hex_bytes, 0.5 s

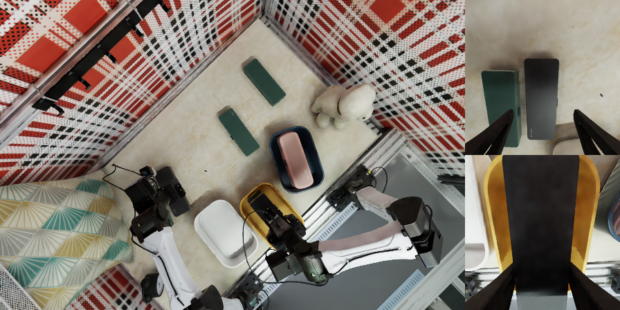R 166 783 -226, -14 98 16, 75 0 66, 67. L -244 798 -101, -12 97 21, 89 1 46, 85. Camera 882, 0 100 3, 100 0 0

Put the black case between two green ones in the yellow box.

80780580A80580A7FA68C7F880480A7F98007F7059
